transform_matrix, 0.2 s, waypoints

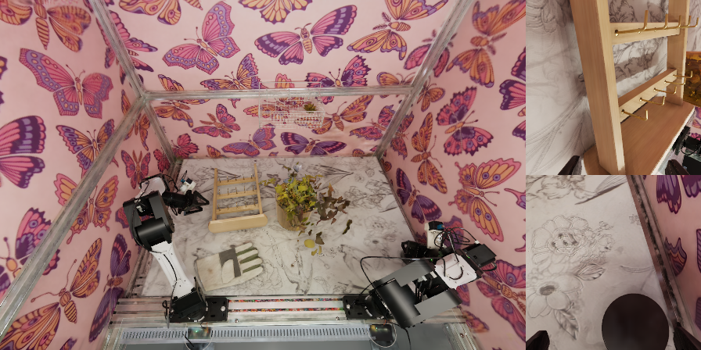R 171 -490 108, 64 -10 -76, -19 -98 -3, 90. L 374 334 100, 15 -75 -64, 4 -64 76, 60. Camera -123 63 904, 64 1 -77, -1 -100 -2
right matrix: 0.740 -0.193 0.644 0.171 -0.167 -0.981 -0.102 -0.490 0.651 -0.032 -0.758 0.108; gripper: 0.090
left matrix: 0.988 0.041 0.151 0.374 0.142 -0.643 -0.752 0.334 0.067 0.765 -0.641 0.100; gripper: 0.060

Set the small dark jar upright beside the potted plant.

right matrix: 0.746 -0.228 0.625 0.157 -0.193 -0.973 -0.125 -0.498 0.637 -0.028 -0.770 0.111; gripper: 0.091
left matrix: 0.988 0.041 0.150 0.374 0.141 -0.643 -0.753 0.334 0.066 0.765 -0.641 0.100
